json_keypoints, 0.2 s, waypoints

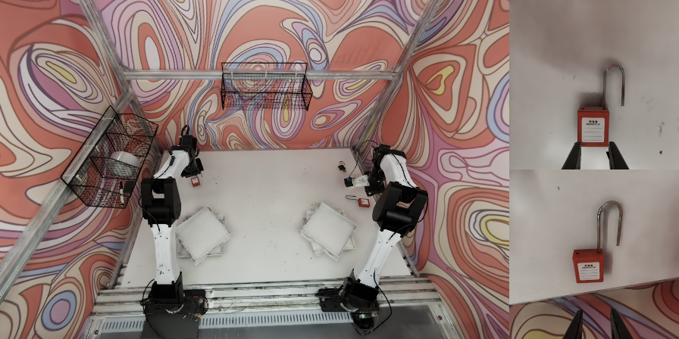R 401 -488 93, 1 -16 -99, 99 -15 4, 23. L 525 326 75, 33 15 -93, 41 -91 0, 24. Camera -118 37 871, 64 -1 -77, -1 -100 1
{"right": {"points": [399.7, -467.8, 211.5, 379.7, -484.2, 92.3, 422.7, -490.8, 94.0]}, "left": {"points": [485.6, 308.4, 186.8, 533.8, 306.0, 74.8, 516.1, 346.0, 74.8]}}

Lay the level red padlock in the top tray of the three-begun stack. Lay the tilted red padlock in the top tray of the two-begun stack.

{"right": {"points": [402.9, -475.1, 192.1, 376.1, -488.2, 73.8, 419.5, -495.2, 72.9]}, "left": {"points": [485.8, 308.7, 187.8, 533.2, 306.6, 75.5, 515.0, 346.3, 75.5]}}
